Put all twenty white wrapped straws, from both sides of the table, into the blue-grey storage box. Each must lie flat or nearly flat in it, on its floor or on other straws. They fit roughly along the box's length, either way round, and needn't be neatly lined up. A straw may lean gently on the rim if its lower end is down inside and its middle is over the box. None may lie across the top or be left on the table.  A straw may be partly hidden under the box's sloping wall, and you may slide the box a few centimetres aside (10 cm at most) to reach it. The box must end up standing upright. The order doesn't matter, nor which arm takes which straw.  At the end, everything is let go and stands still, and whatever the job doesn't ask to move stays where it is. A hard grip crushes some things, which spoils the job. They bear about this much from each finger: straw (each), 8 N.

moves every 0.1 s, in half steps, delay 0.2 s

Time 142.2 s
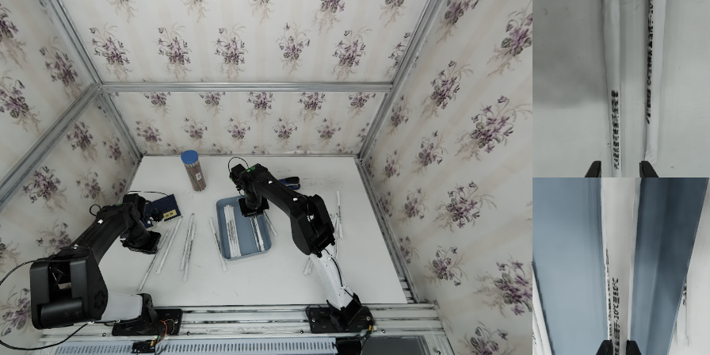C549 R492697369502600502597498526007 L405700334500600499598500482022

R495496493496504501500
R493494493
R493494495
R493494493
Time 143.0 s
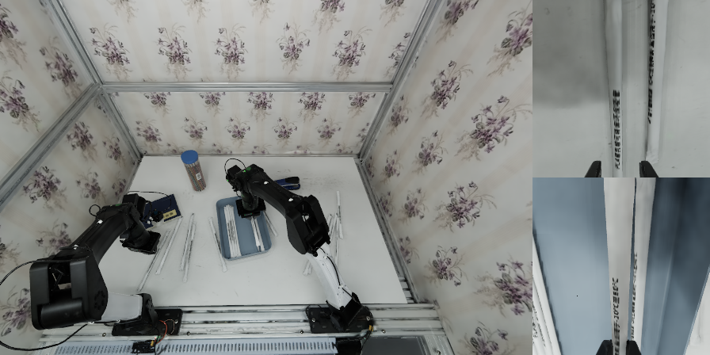C549 R492697369502600500597498523007 L405700334500600499598500482022

R500504498
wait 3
R502518502500502498500 L498520502
R505532503 L497542505
R505550503 L497560505
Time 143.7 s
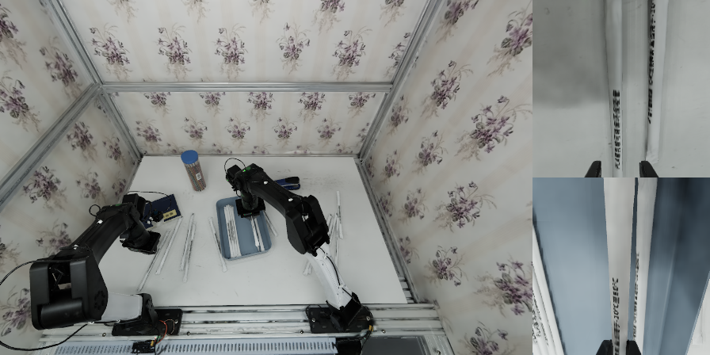C549 R492698369502600500597498523007 L405701333500600499598500482022

R502562502 L496568511
R499554504 L497556515
R495542507 L495544519
R494524509505502503513 L495528519
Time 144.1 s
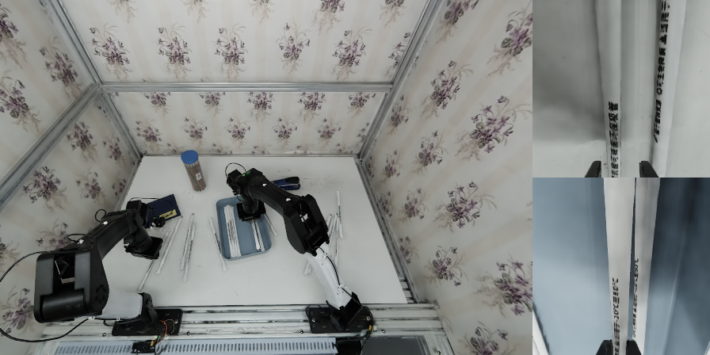C549 R493706367504600498597497522007 L405710332501600496598499482022

R495514507505500503513 L497522515
R497496505502500502507 L498514511
R500482502 L499512506
R500450502 L499510506
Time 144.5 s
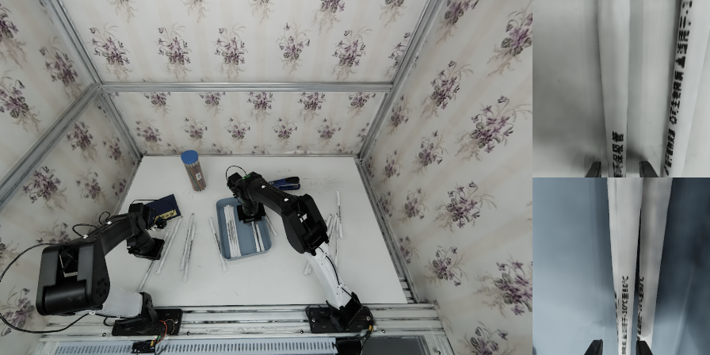C549 R492707368503600499598497522019 L404712333500600498598500483022

R498420502 L499510506
R500422500 L499510506
R507438493 L499510506
R514472485495500495500 L499510506500502500486
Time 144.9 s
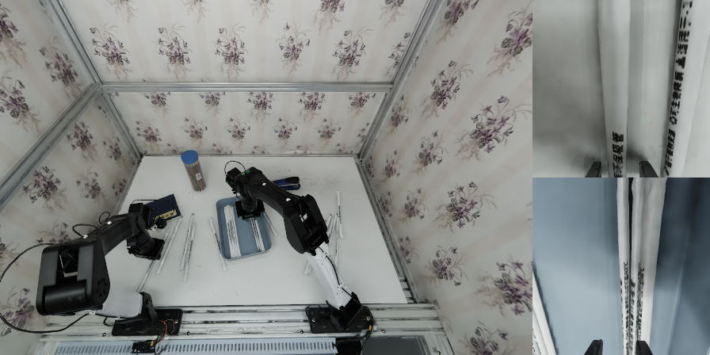C549 R490697370500600502598499522019 L404712333500600498598500483022

R514488487495500495500 L499510506500502500486
R524498487 L499504504498502498494
R537498489500504498500 L500498502
R582496481500510500500 L501478504
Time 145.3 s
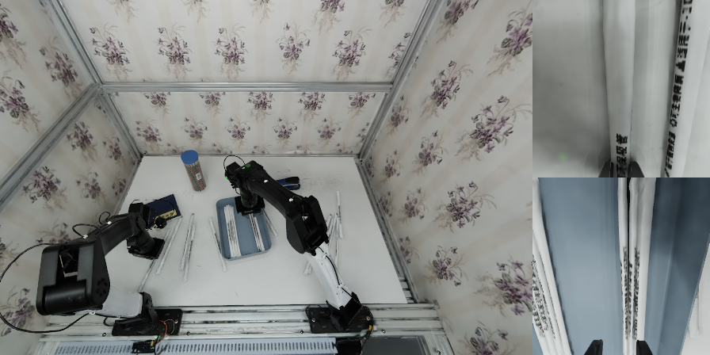C549 R491694369502600499598498522019 L404712334500600499598500482007

R617474484507516505500 L503456504
R648454487514522510500 L534424518498498500500
R657450493519526513500 L564398529500494500500
R659464489518526509500 L612404542500486500500
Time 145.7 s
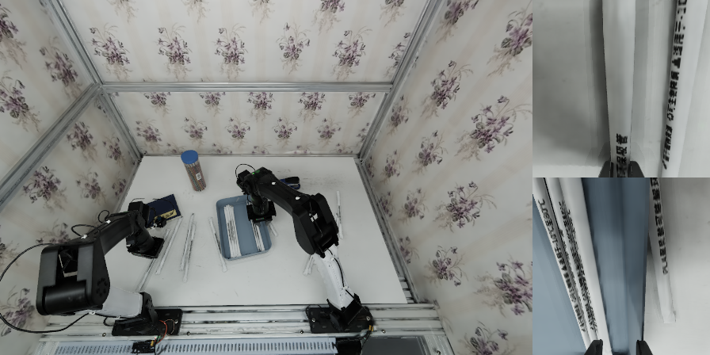C549 R513697361506600492599495511019 L406706336500600499598500482007

R660478485516526507500 L640424543498474498500
R663486482513526504500 L654456541493462497500
R667486479513524502500 L656480542489454498500
R669484479513522502500 L655492549489448498500
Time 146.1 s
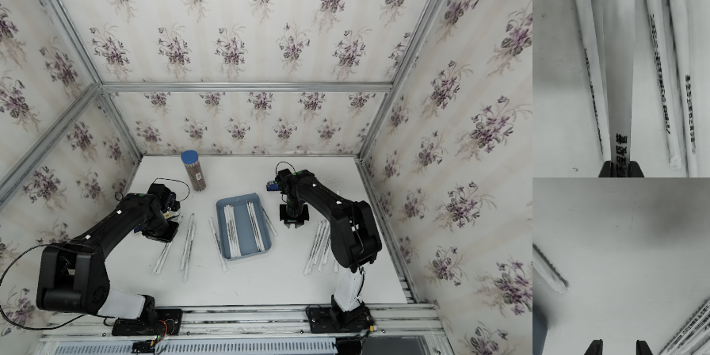C549 R538695357503600493600497493019 L425695345499600502598501482007

R670486475512518500500 L656494554494448499500
R650494476512510498500 L657496558496448499500
R626504477509504496500 L659500556496450499500
R579520485509494496500 L645506548496456499500
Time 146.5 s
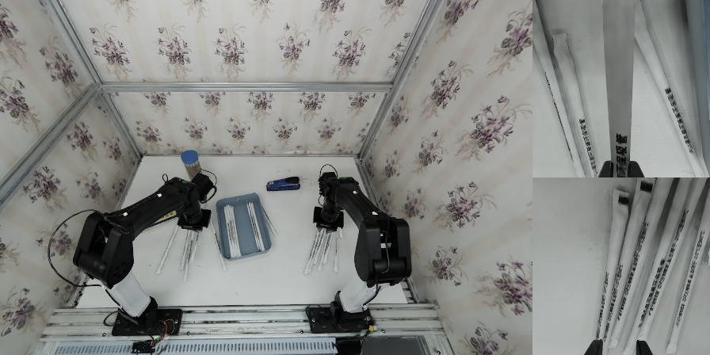C549 R569695352499600495596499472019 L455695357500600500600500501007

R542530494509490494500 L634510540494462501500
R517520503509488494500 L591516522492470501500
R510506508509490494500 L561518509492476503500
R510496510509494494500 L523514492491484504500
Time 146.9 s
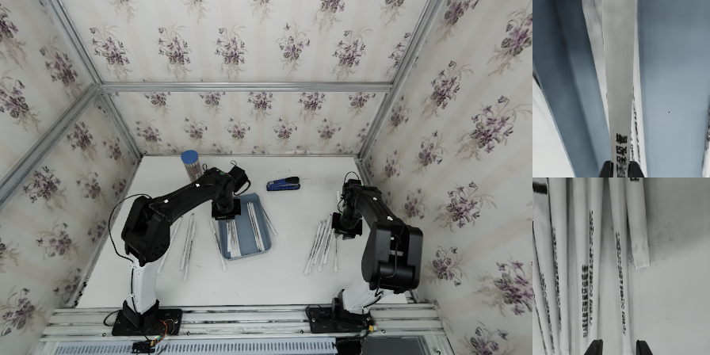C549 R575699350499600494596499472019 L475696365502600502599498514007

R509496504507494495500 L508508490492488503500
R509496502505496495500 L504502491494492503500
R508496501505496495500 L504502491496496501500
R508496499506496497500 L505502493
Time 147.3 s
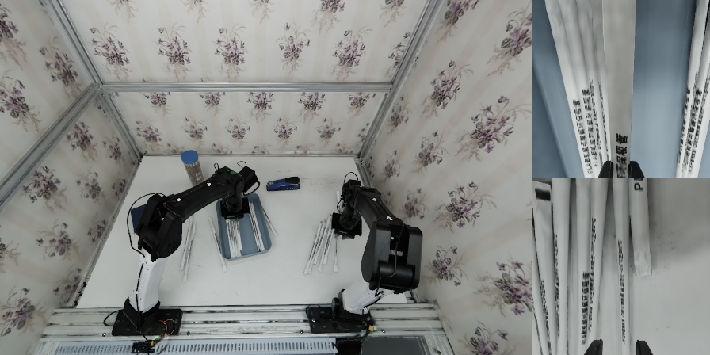C549 R576699351500600497597499474019 L478698365500600500598500520007

R506496499 L507502493
R502494502 L505502493
R502496502 L505502495
L504502497
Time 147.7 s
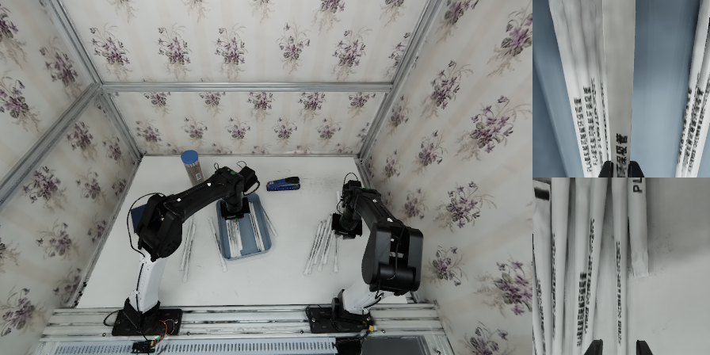C549 R576699351501600499597499476019 L478698365500600499598500521007

L504502497
hold
hold
hold
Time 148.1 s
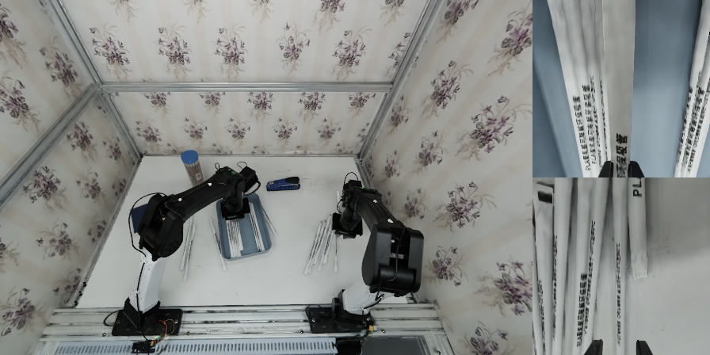C549 R576699351501600499597499476019 L478698364500600498598500522007

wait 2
R498520500 L498514500
R498542500 L498530498
R498558500 L498548498
R499566504 L498560498
R500560510 L503552504
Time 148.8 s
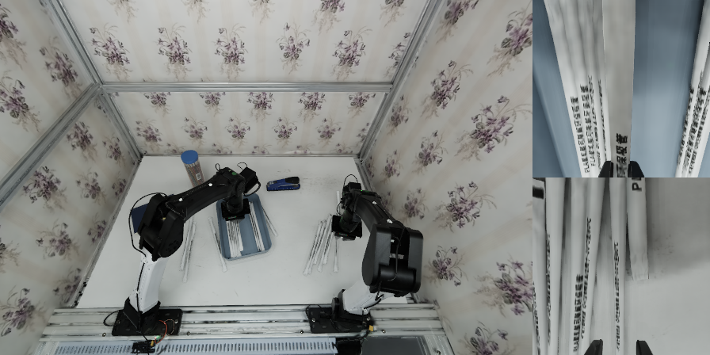C549 R576703349501600499597499476019 L477701364500600497598501522007

R500552512 L503544508
R500536512 L505530507502498500513
R500528510 L503518506502498500513
R499522506 L500500502502500500508
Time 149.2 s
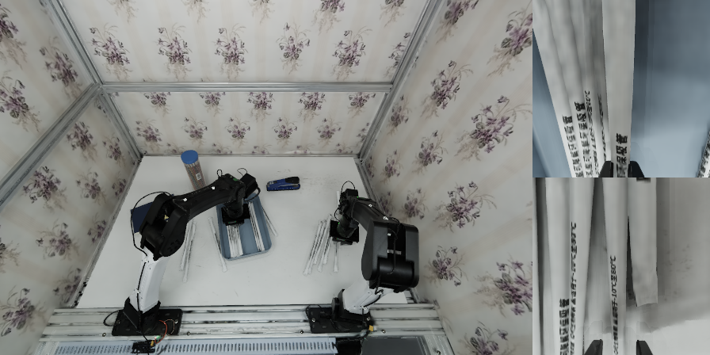C549 R576710350501600500597499476019 L478707364500600497598501522016

R498518502 L500482502
R498516500 L486448499
R500514498 L473416495502504500500
R499514496494500501500 L432412486502510500500
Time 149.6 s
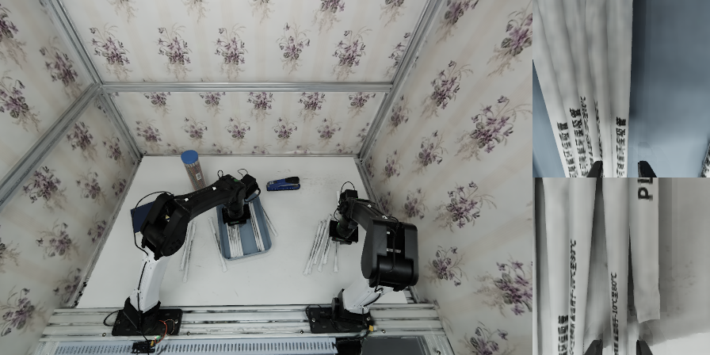C549 R576711351502600501597499476019 L477706363499600496598502522020

R497514496494500501500 L394414477504516497500
R497510496494500501489 L354436468504522497500
R498508498496500501489 L337462463504530497500
R498502498496500501494 L339482463504538497500
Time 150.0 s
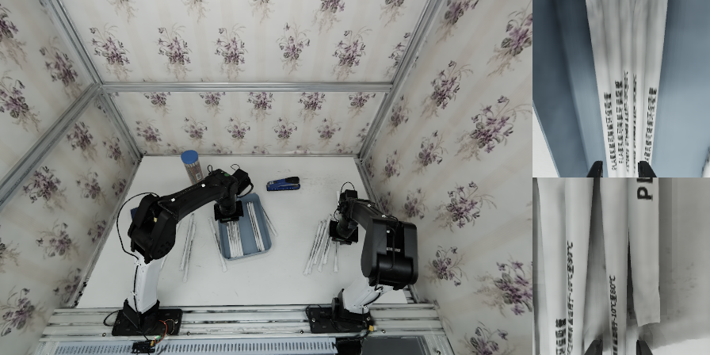C549 R576711351501600501597499476011 L461696359499600496598502518020

R497496496 L346488469506544497500
R497478496 L351488475509546496500
R495458497 L351488475511548496500
R468424504498498500500 L363498476509544496500
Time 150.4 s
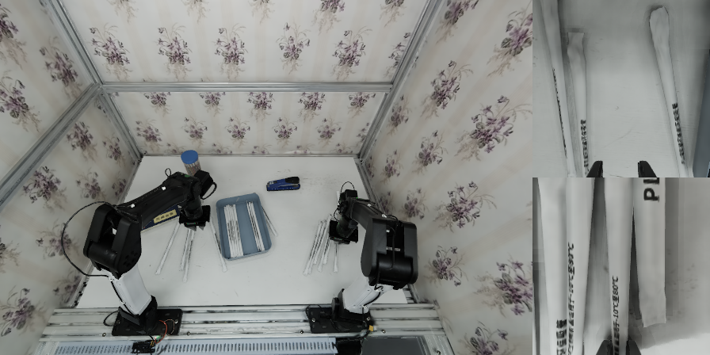C549 R576711350501600499597499476007 L434696352499600493600501506020

R440396515500494500500 L376510480510540498500
R394396522502488500500 L421522490510534498500
R365410519502486500500 L457530496510528500500
R350440512498484500500 L483516507510522500500
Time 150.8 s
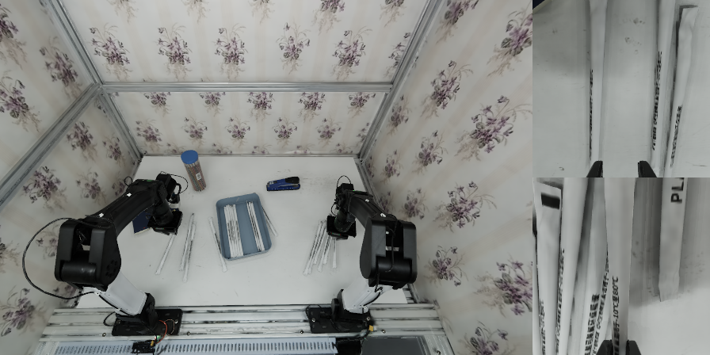C549 R568701355501600499598498482007 L416698348501600493600499495020

R346460512496486501500 L492504512513514502500
R346480516496486501500 L494496513513510502500
R345488520496484501500 L496496509510506500500
R344488523498482502500 L495496505508506501500
